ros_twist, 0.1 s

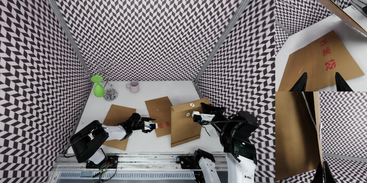R 253 -306 305, 94 22 -25, 25 5 97, 2. L 221 -47 100, 23 -92 -33, -89 -5 -46, 50. Camera -42 66 798, 63 1 -78, 0 -100 -1

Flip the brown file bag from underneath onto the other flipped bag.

right_twist: {linear: {x: 0.000, y: 0.000, z: 0.000}, angular: {x: 0.00, y: 0.00, z: 0.00}}
right_gripper: {position: 0.000}
left_twist: {linear: {x: -0.079, y: -0.071, z: 0.044}, angular: {x: -0.44, y: 1.07, z: 0.15}}
left_gripper: {position: 0.050}
